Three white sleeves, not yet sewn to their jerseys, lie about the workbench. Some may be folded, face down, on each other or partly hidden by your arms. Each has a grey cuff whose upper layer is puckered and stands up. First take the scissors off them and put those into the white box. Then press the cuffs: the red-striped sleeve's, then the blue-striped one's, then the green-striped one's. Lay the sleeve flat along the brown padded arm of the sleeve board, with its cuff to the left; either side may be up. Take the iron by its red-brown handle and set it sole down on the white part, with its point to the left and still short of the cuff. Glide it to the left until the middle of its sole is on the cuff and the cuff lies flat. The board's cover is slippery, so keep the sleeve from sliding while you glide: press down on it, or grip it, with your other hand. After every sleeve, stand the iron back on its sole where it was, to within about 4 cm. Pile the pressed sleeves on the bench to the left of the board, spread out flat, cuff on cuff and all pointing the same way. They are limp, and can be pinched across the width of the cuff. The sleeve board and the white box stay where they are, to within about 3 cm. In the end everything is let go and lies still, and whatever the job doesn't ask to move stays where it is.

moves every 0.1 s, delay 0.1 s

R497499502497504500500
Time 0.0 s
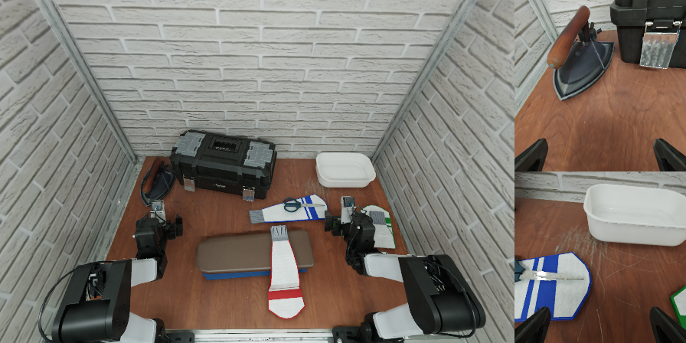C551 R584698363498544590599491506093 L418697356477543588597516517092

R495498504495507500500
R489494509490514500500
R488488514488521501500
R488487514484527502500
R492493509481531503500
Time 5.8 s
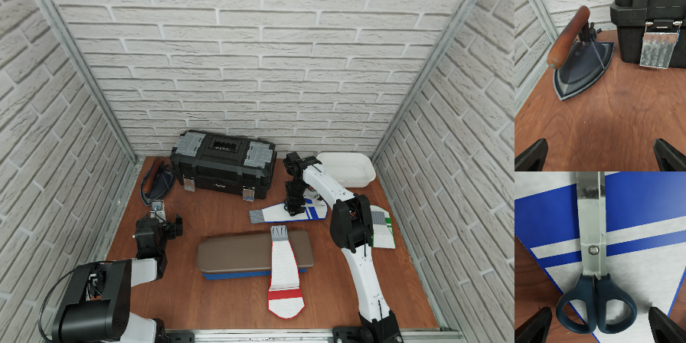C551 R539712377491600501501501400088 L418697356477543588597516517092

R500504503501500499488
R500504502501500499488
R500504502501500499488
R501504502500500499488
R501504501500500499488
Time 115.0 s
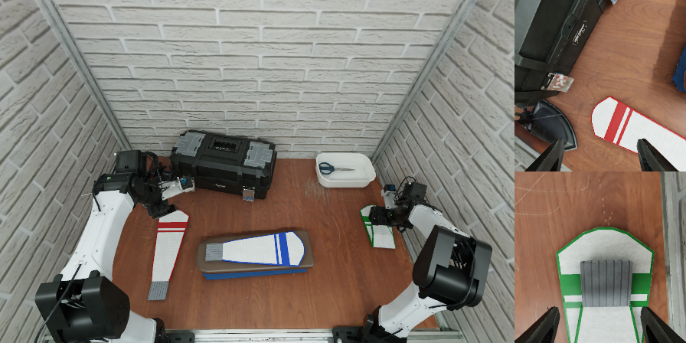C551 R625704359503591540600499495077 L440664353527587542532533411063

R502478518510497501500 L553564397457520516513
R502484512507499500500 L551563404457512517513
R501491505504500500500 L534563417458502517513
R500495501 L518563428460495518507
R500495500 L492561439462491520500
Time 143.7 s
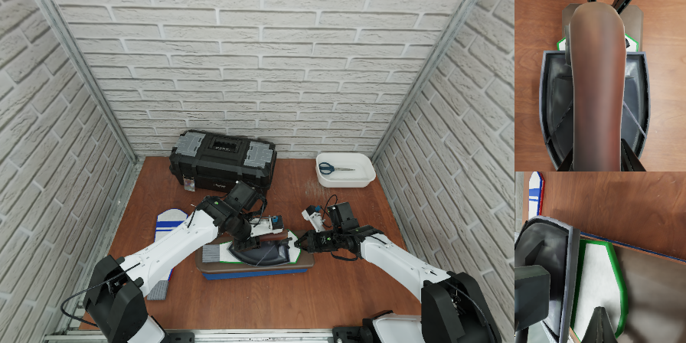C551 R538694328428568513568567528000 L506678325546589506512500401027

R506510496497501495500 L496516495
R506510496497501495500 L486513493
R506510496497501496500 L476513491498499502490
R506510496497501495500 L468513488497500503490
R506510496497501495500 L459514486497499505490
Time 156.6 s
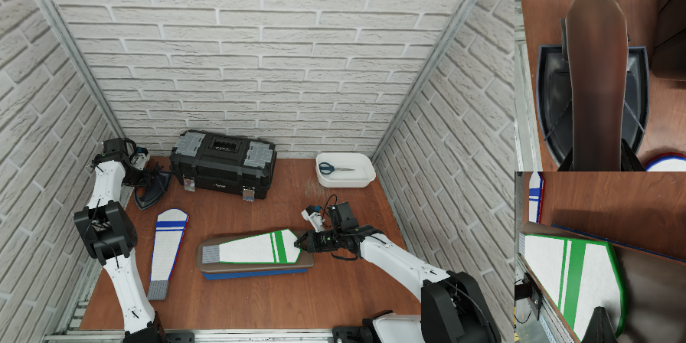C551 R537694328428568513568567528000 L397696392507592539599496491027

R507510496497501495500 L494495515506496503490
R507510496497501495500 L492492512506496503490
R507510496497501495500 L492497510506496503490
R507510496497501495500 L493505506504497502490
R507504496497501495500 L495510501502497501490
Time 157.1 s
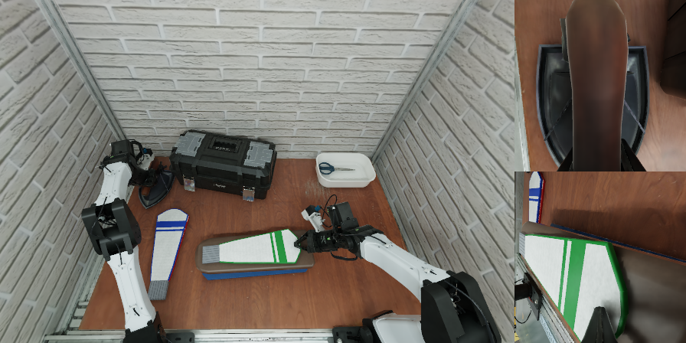C551 R537694328428568513568567528000 L397700397505590542600499491027

R507497495497501495500 L496511496
R507491495497501495500 L496513494498498501490
R507485496498501496500 L496515491496498501490
R506472497499501497514 L496515488494497502538
R506459498501501498506 L496515486494497502538
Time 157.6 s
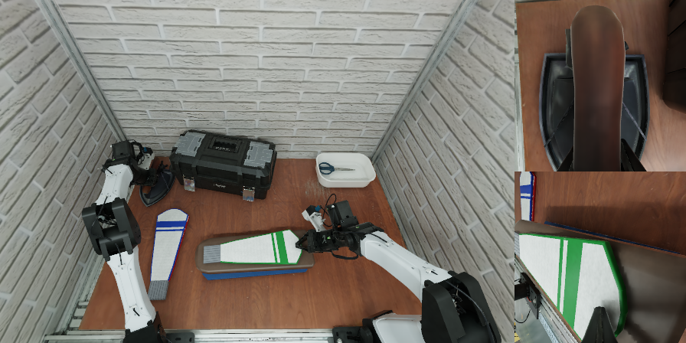C551 R539694326432573510573564523004 L397701401505587549600499491032

R515452505506501491518 L496506478492497501532
R524452509511501484514 L501520456481497497500
R533461511513502478533 L504539440471497494500
R539470510513504474522 L505550432465497493500
R542475510513505472534 L506554425462498492500
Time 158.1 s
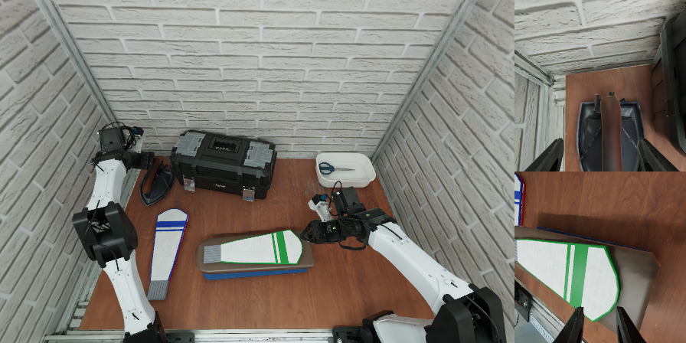C551 R546682330446583517583549526038 L395675408499571570599510491064

R542474512514505471523 L506552420461498492500
R540471514516505473531 L510556410459506493500
R539470515516506474519 L517562401457513495500
R534472513515505480519 L525572392454521496500
R528473511514505484510 L531576389453526497500
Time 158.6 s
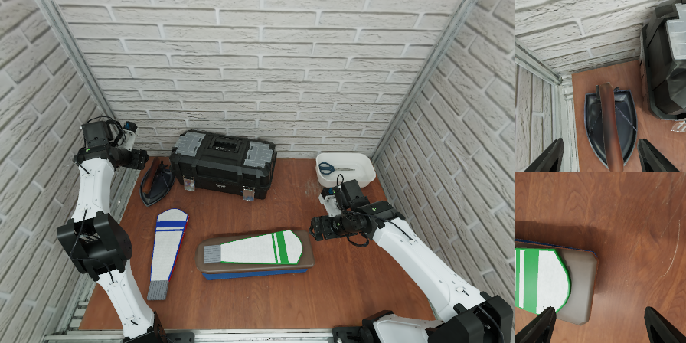C551 R560678334479593529596514525086 L396661396502572570597515482064

R518476508511503491505 L537577390453529497500
R509477506509501496500 L542576390453530498500
R503478505508500500500 L548577392453531499500
R500480504507500502500 L553578393453531499500
R499480504507500503500 L557577394454531500500
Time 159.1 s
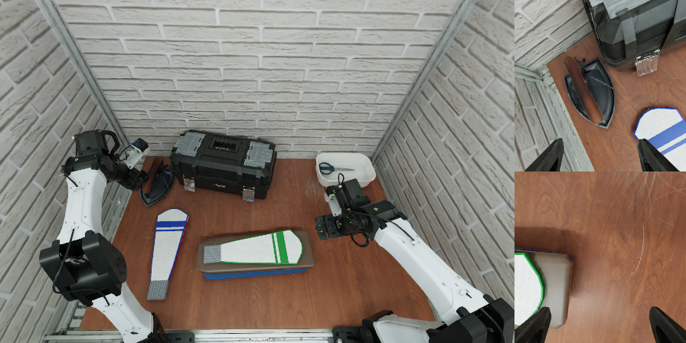C551 R566676336493594534597499522093 L406660376512580559582526449064

R499480504507500503500 L560575395454532501500
R499482504506500503500 L558572394455531502500
R499488503504500502500 L553568393455530505500
R499496501 L550567391455529507500
L546565390455529509500
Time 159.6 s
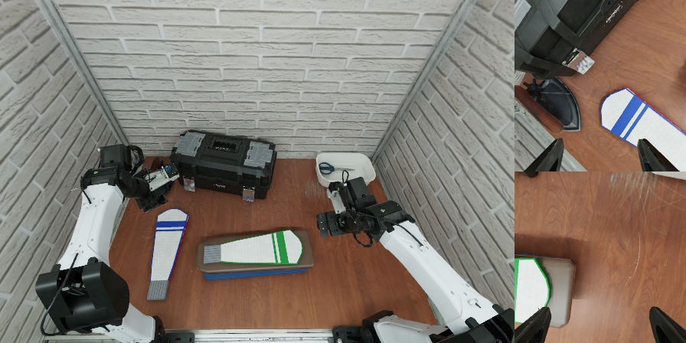C551 R565671337491591540597500523093 L429663359522586547550531419064

L549564389456528511500
L550563388456526513500
L553563395457518512513
L550561404458510513513
L535562417458501513512
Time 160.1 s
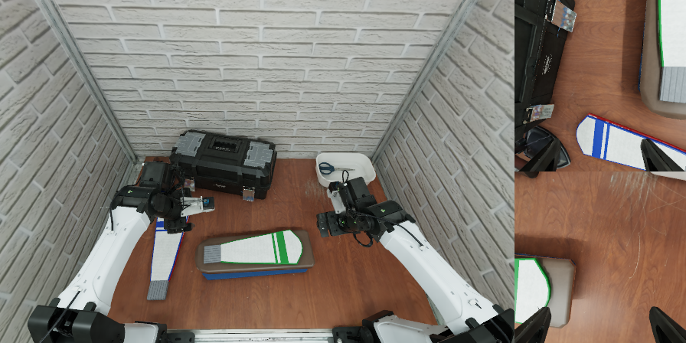C551 R565671337491591540597500523093 L461665338531589534509533406076

L519562429459494515506
L494560440461490517500
L478560446462490519500
L468561449463491520500
L468561448463493521500
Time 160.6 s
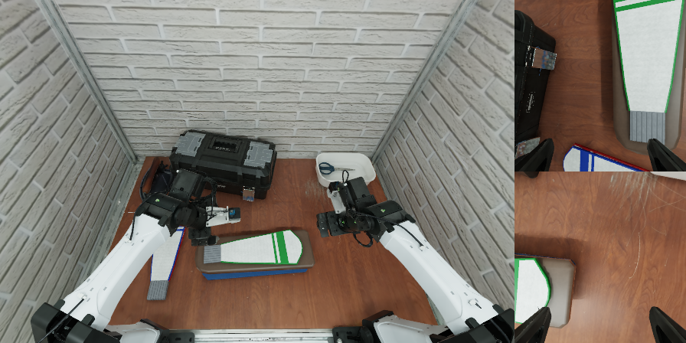C551 R565671337491591540597500523093 L474665334536588530509529405082

L468561448463494521500
L468561448463494521500
L469557448465496520500
L473546449468497517500
L478529454474499513500
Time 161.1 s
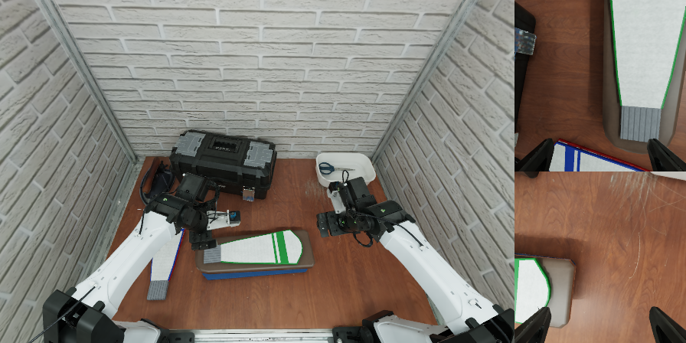C551 R565671337491591540597500523093 L471675331527594522512519403082

L482516460479500509500
L486509464482501507500
L488507467484501506500
L489506471486501505500
L491504476489501504500
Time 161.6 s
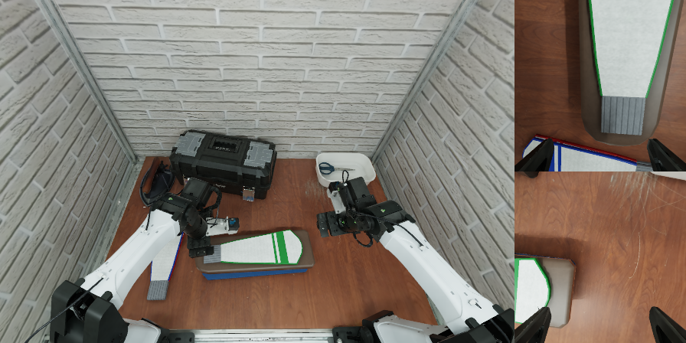C551 R565671337491591540597500523093 L468680326521597510513507401082

L493502480491501503500
L495502484493501502500
L496501489495500501500
L498500493
L499500496
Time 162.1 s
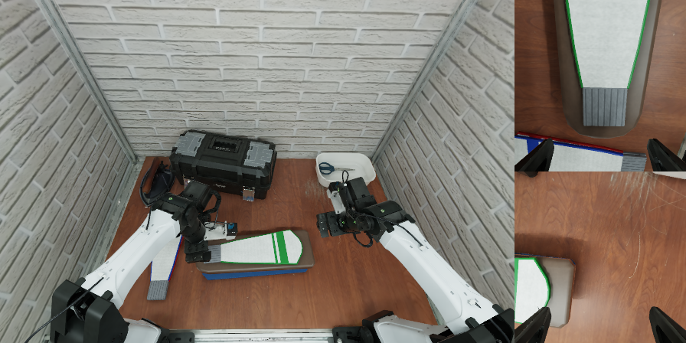C551 R565671337491591539597500523093 L466680322518598503512501401082

hold
hold
hold
L501499501
L501499501
L501499501
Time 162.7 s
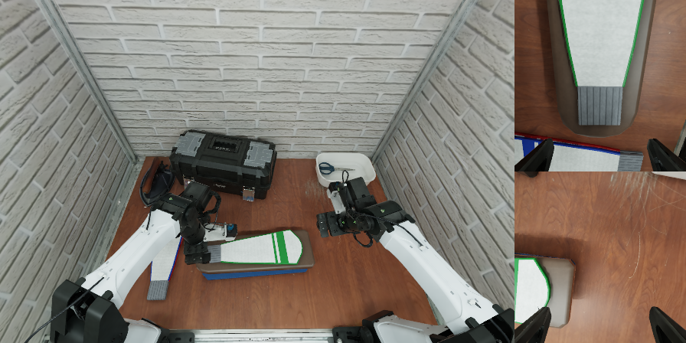C551 R565671337491591540597500523093 L466680321518598501512499401082

L501499501
L501499501
L501499502
L501499502
L501509502
L502520502501501500500
L502528502
L503529505
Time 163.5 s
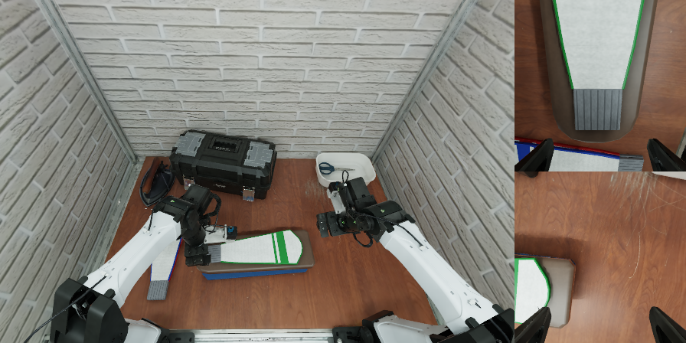C551 R565671337491591540597500523093 L466686319518598500512498401082

L504525507503501499500
L505522508503501499500
L504518507
L504515507
L504511505501501500495
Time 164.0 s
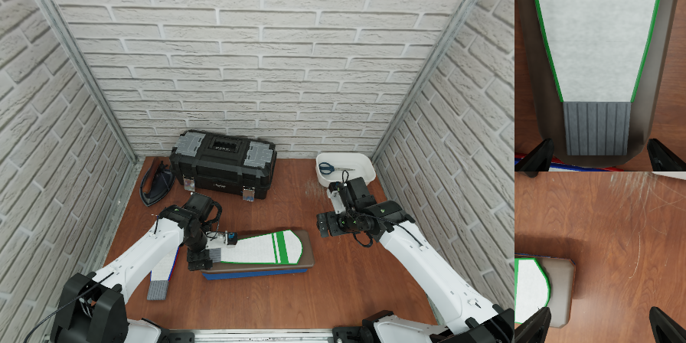C551 R565671337491591540597500523093 L466693320519598502512500401082

L503508504500501501495
L502505503500501501493
L502505502499501501493
L501505501499500501493
L501504501499500501493
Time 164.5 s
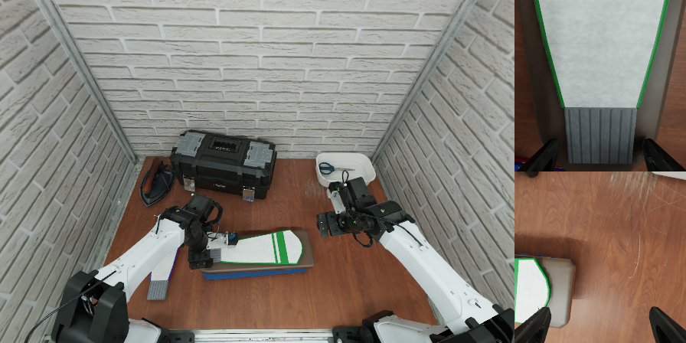C551 R565671337491591540597500523093 L467694321519598503511501401072

L501503501499500501493
L500502501500500501493
L500501501500500501493
L500500501500500500493
L499500500500500500493
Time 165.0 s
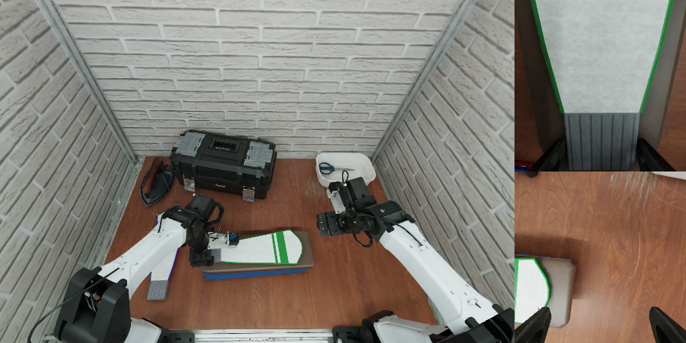C551 R565671337491591540597500523093 L467695321519598502511500401058

L499500501500500500493
L499500501500500500493
L499500501500500500495
L499500501500500500495
L499493501500500500506
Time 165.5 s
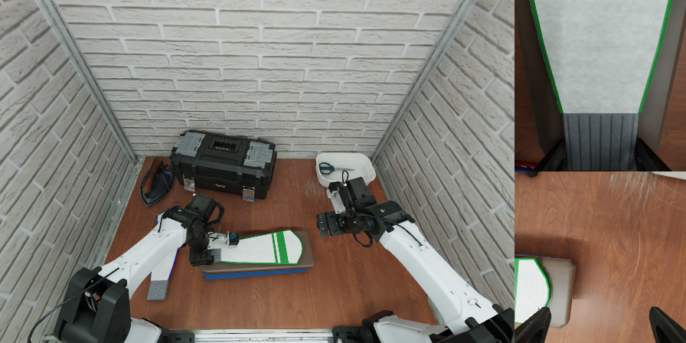C551 R565671337491591540597500523093 L467695321519598502511500401056

L500486500
L500479500
L500474500
L499480498
L498486497
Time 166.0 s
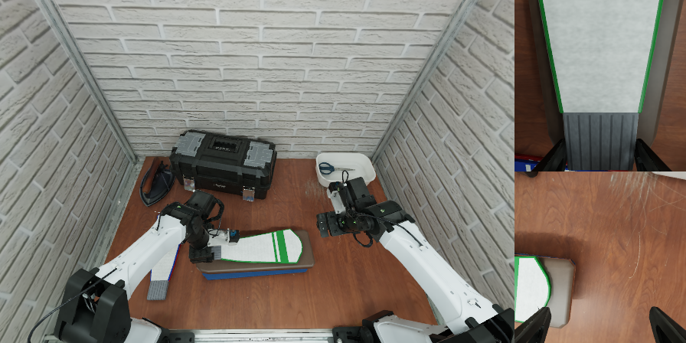C551 R565671337491591540597500523093 L468691322519598502511500401056

L498491496
L498492497
L499492498
L499492498
L499492499
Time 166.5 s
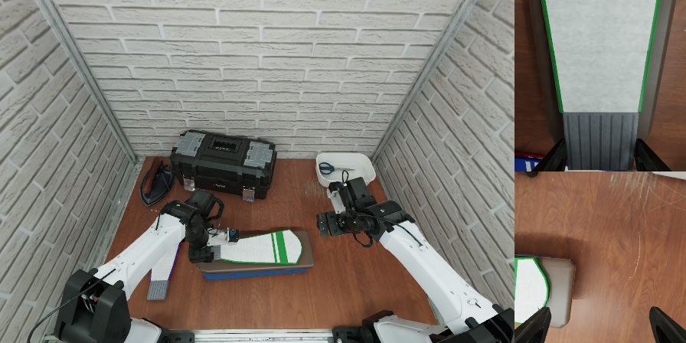C551 R565671337491591540597500523093 L467690321518598501511499401056

L500493499
L500495500
L500498500
hold
hold
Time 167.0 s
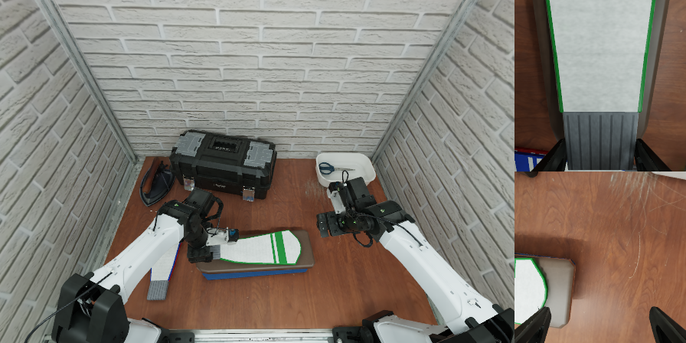C551 R565671337491591540597500523093 L467688321519598502510500401056

L499488501501499500500
L499475501
L490454505501491496500
L481440507501484493500
L472432507500476489500
L470431504499473487500
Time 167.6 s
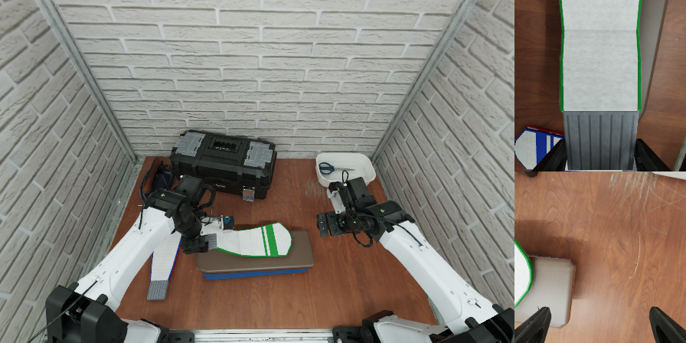C551 R565671337491591540597500523093 L464673325522597509519505402056

L473435503499472486500
L476440504498472485500
L481452510499471486500
L484464518498470486500
L489481527498469487500
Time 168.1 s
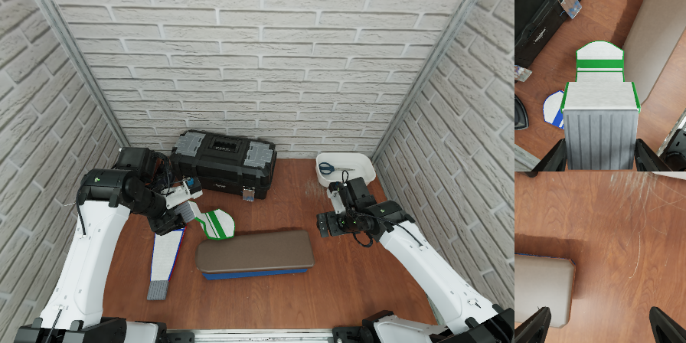C551 R565671337491591540597500523093 L450643330530591529556508418056

L489489535499468487500
L491495541502467488500
L490495549505465490500
L490496555508464491500
L487498559509463493500
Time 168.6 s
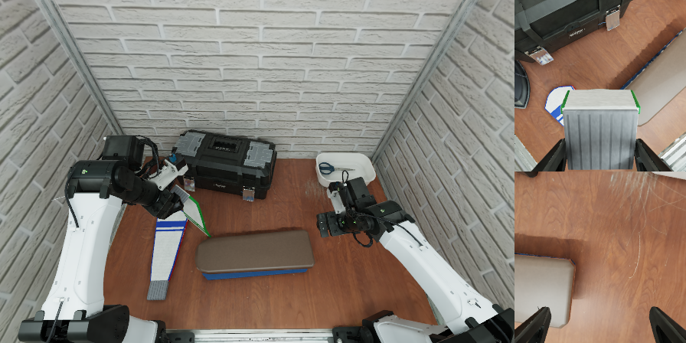C551 R565671337491591540597500523093 L447640339528588538581500441056

L486499562511462495500
L484500562511462496500
L479502561511463497500
L472504560512463497500
L459505549511470498500
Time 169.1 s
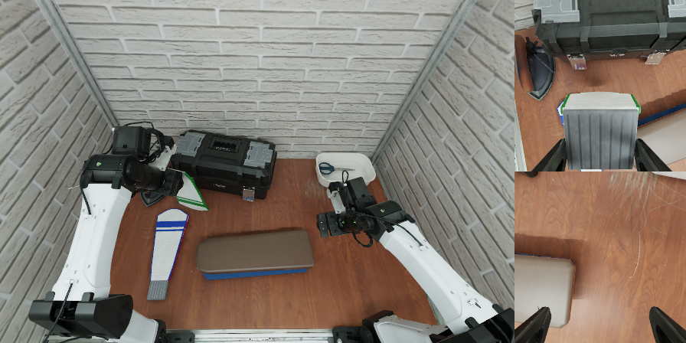C551 R565671337491591540597500523093 L440641357509584554599500483056

L450506538510477499500
L446510524507485500500
L447514516505491501500
L467517505502496501500
L485515497501500500500
